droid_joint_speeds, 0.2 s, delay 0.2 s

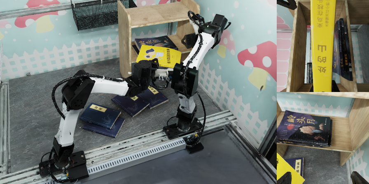R joints -54 65 87 -69 -49 -41, 243 -425 378, 88 7 -47, 10 -100 3, 79. L joints -79 110 80 30 -36 92, 212 -225 307, 75 -66 0, 2 2 -100, 13. Camera -726 236 1018, 70 -28 -66, -36 -93 1

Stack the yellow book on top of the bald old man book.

[0.00, 0.01, 0.01, -0.01, 0.01, 0.01, 0.13, 0.16, 0.39, 0.62, -0.08, 0.03, 0.07, 1.00]
